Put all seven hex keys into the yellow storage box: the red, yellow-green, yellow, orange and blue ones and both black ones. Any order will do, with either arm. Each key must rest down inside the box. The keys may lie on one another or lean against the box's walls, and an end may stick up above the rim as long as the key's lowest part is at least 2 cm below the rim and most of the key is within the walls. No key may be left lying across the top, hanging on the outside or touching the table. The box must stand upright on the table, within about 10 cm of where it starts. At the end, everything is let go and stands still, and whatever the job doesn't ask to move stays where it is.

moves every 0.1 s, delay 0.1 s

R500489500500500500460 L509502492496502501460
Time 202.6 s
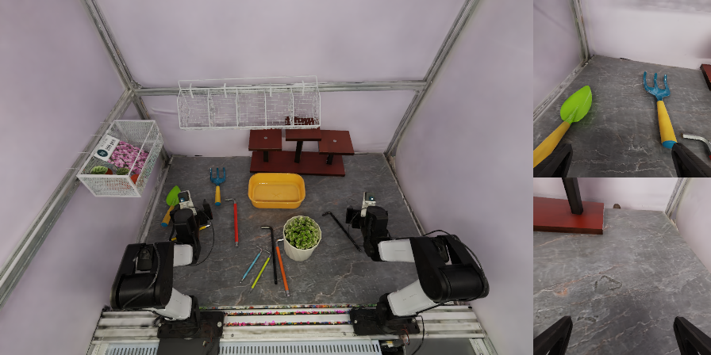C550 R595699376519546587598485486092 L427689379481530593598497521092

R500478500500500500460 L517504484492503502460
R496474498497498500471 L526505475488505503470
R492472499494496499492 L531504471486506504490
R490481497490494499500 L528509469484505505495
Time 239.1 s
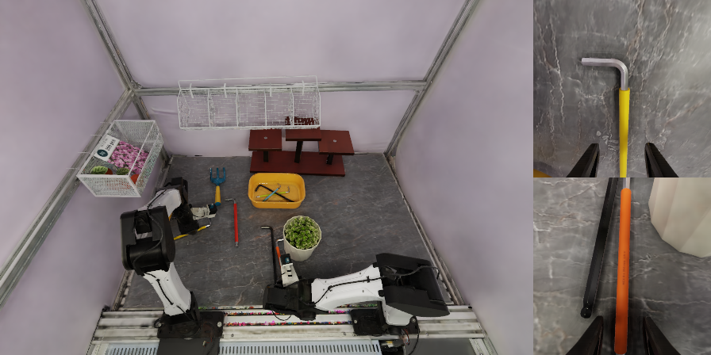C550 R515713310486584552597501524037 L423709362501600502541501409044

R505504505504502497500 L500522488494500500500
R503501504503501498500 L500522487493500500500
R501499502 L500521487493500500500
L500520487493500500500
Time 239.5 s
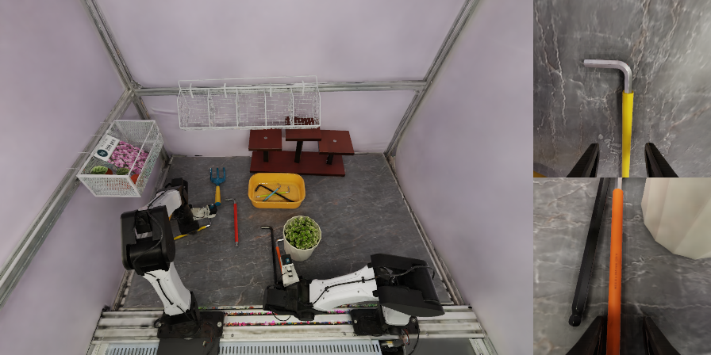C550 R517714311489583555597497523037 L423710363501600503541502409044

L500520486492500500500
L500519485492500500500
L500518485492500500500
L501518486493500500500
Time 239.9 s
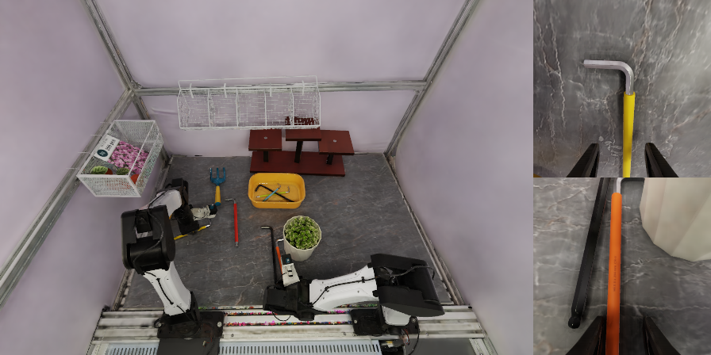C550 R517714311489582556597497523037 L422711362501600502541502409044

L501515487493500500500
L500509492496500500500
L500502497
hold
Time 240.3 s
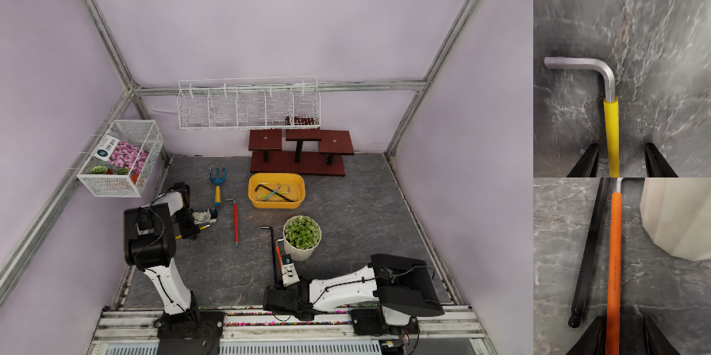C550 R517714311489582556597497523037 L423715359501600497541497409044

hold
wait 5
R499500500500500500463
R499500500500500500463
R499500500500500500485
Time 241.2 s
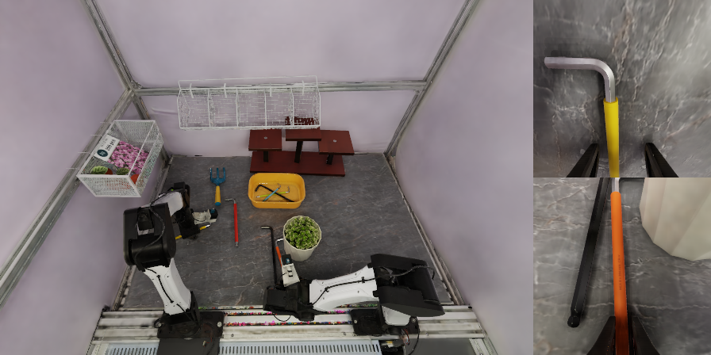C550 R517714311490583555597497523011 L423715359501600497541497409044

R499500500500500500489
R499500500500500501489
R499500500500500500489
R498486500
R497472500
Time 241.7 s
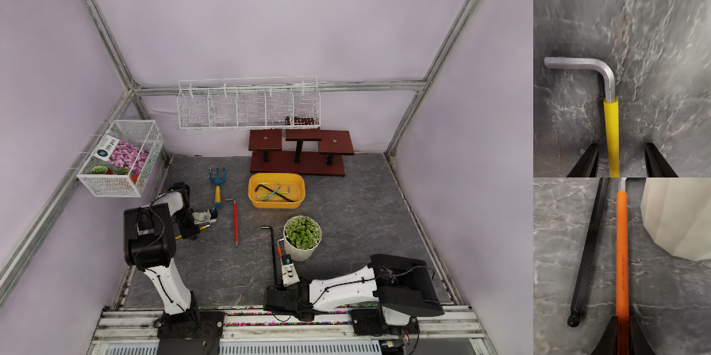C550 R517714311490583555597496523011 L423715359501600497541497409044

R495449500
R494430500
R495417501501501503490
R499416501
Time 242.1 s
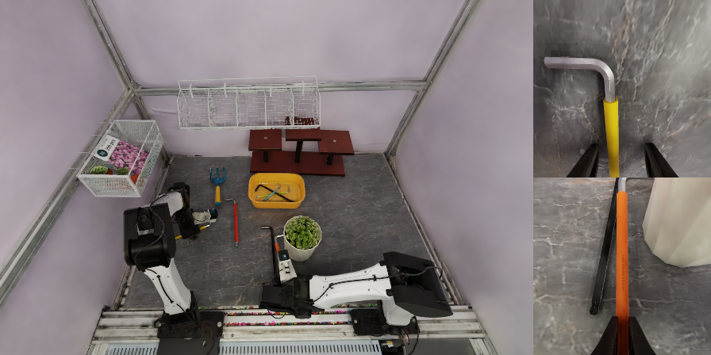C550 R512697310488583555597498524011 L423715359501600497541497409044

R495429512501497498490
R488440523500494495490
R484457533500491494490
R481473538500489493490
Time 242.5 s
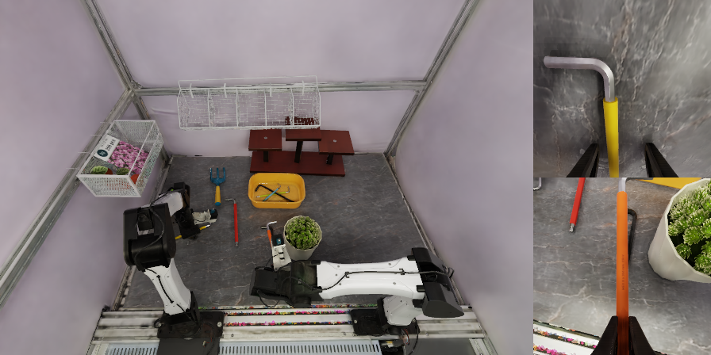C550 R506676315485583554596501526011 L423715359501600497541497409044

R481487536499487492490
R486493524499488494490
R484491527500487496490
R482489532500486498490
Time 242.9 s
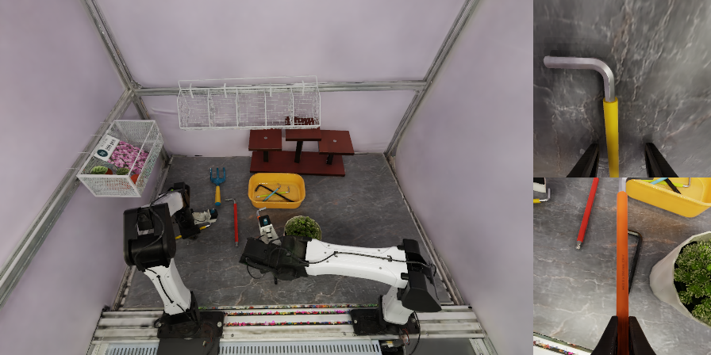C550 R502674324487585551593493536011 L423715359501600497541497409044

R477487542500486499490
R480489535501489501490
R482491535501487501490
R484492536501485501490
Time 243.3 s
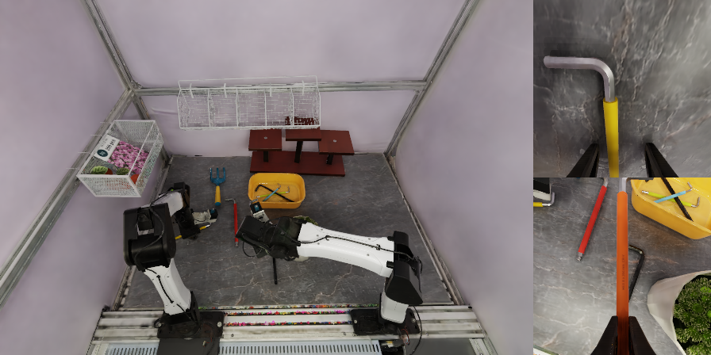C550 R498674335486587548589490545011 L423715359501600497541497409044

R481490544501483502490
R484490538502486503490
R487491539503485503490
R489492539503483503490
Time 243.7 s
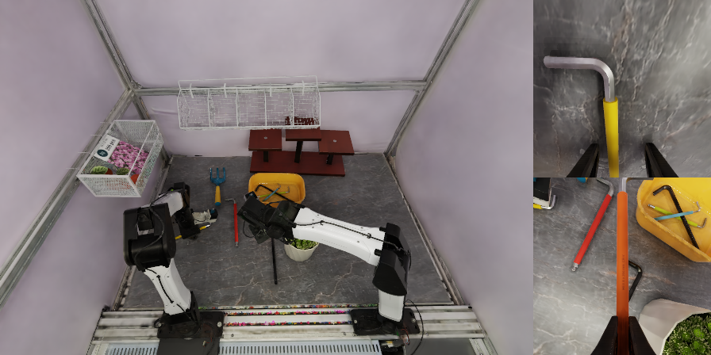C550 R497675346484588544583488555011 L423715359501600497541497409044

R489492546503482504490
R490491540503486505490
R494491540504485505490
R497491539504483505490
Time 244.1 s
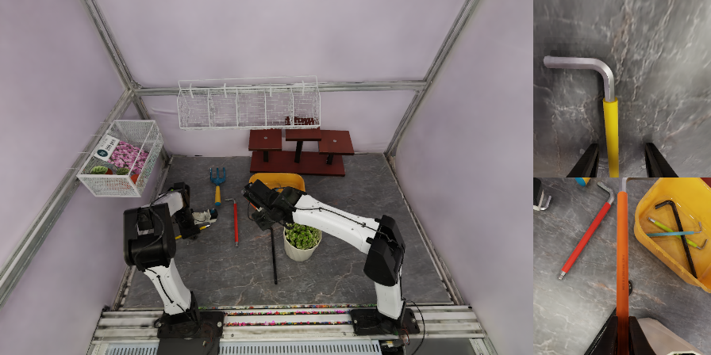C550 R499677358480589540575487565011 L423715359501600497541497409044

R498492544504482505490
R497491539505486506490
R501492539505486506490
R504492537505484505490
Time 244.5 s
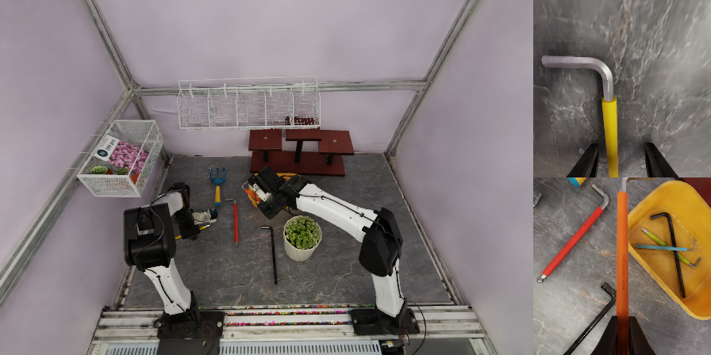C550 R503679368477590537567487573011 L423715359501600497541497409044

R506493542506482506490
R503491536506486506490
R508492536506487506490
R509492535506486506490
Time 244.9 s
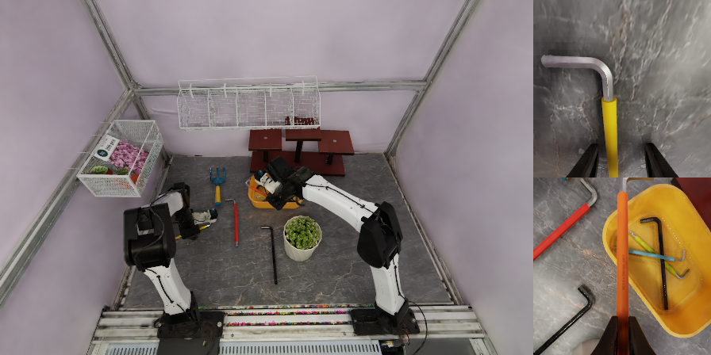C550 R509681378474591534558487580011 L423715359501600497541497409044

R512493538507484507490
R509492533507487507490
R512493533507488507490
R509492530507488507490
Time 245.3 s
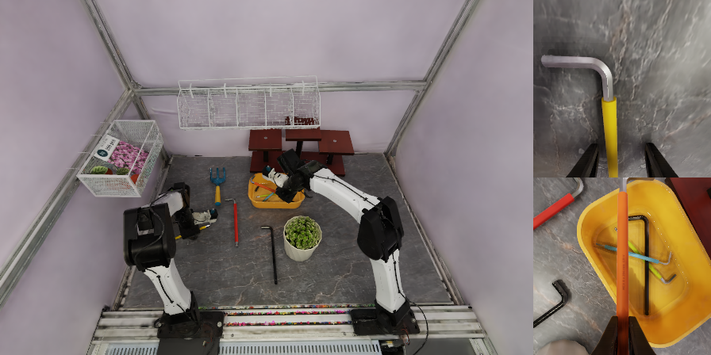C550 R517683386471590531551487585011 L423715359501600497541497409044

R508493529506487507490
R507493527506489507490
R507491525506490507490
R503492519506492506490
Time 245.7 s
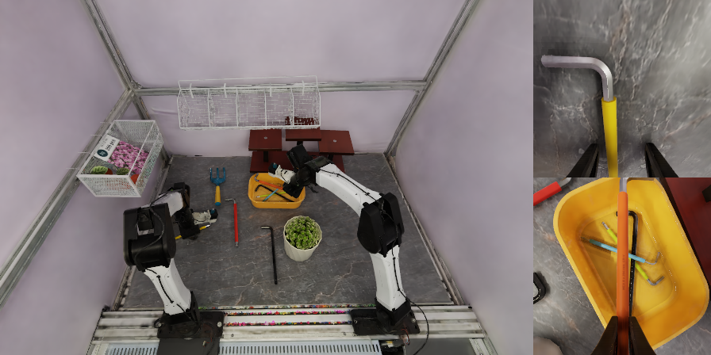C550 R523686392468590529544487589011 L423715359501600497541497409044

R499492517506493507490
R497493515506494507490
R496494515505495507490
R498496515505496506490
